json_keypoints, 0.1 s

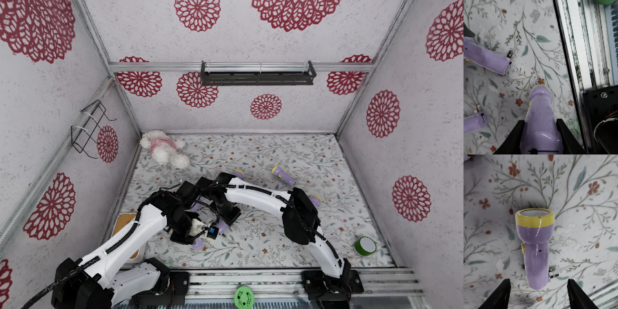R 220 72 78, 2 -5 -100, -68 -74 2, 59. L 126 183 129, -6 -24 -97, -96 27 -1, 37. Camera -131 53 888, 64 -1 -77, -1 -100 0
{"right": {"points": [216.6, 77.7, 198.2, 246.1, 100.5, 77.5, 192.9, 42.6, 79.3]}, "left": {"points": [133.4, 212.2, 245.3, 98.9, 191.0, 128.8, 154.0, 175.4, 129.4]}}

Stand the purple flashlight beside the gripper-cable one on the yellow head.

{"right": {"points": [216.7, 77.6, 198.3, 246.5, 100.8, 77.6, 192.8, 42.3, 79.3]}, "left": {"points": [131.8, 212.4, 245.4, 112.6, 186.2, 129.5, 132.4, 180.7, 129.3]}}
